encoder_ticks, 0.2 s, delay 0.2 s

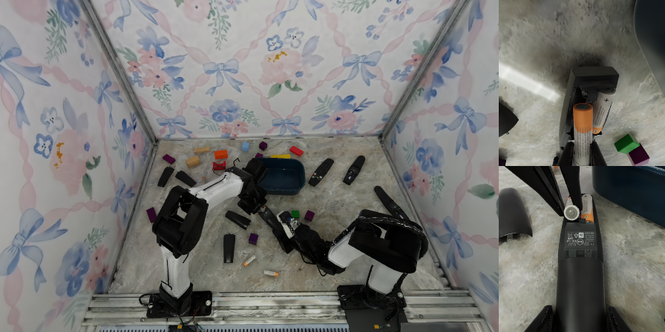R joints 56 101 17 53 17 10, 238 -40 15, 70 51 -50, 59 -81 0, 39. L joints -36 111 79 -44 13 -80, 312 31 51, 5 -33 -94, 66 -70 28, 13. Camera -118 68 882, 61 0 -80, -3 -100 -2
2690,3200,2244,2651,2242,2157,39,1643,3315,2951,1549,2200,1136,13

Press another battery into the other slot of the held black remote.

2690,3200,2244,2651,2242,2157,0,1639,3315,2948,1554,2192,1131,0
